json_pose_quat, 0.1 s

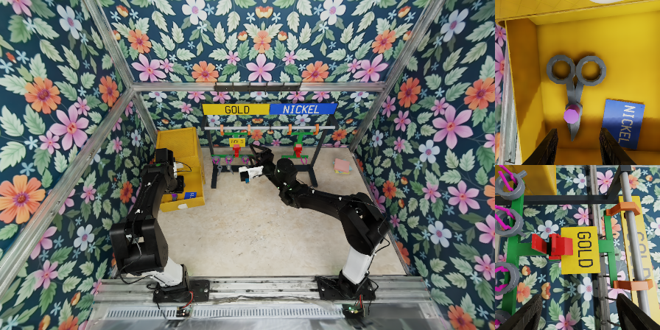R 445 39 281, 80 60 6, -4 -4 100, 71. L 352 373 155, 33 15 -93, 12 -99 -11, 38. Camera -117 68 886, 63 -1 -77, -1 -100 0
{"right": {"position": [0.445, 0.039, 0.281], "rotation": [0.321, 0.308, 0.614, 0.652], "gripper": 0.071}, "left": {"position": [0.352, 0.373, 0.155], "rotation": [0.067, -0.981, -0.050, -0.174], "gripper": 0.038}}

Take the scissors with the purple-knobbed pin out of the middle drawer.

{"right": {"rotation": [0.320, 0.307, 0.614, 0.653], "gripper": 0.072}, "left": {"position": [0.356, 0.383, 0.150], "rotation": [0.091, -0.982, -0.032, -0.160]}}
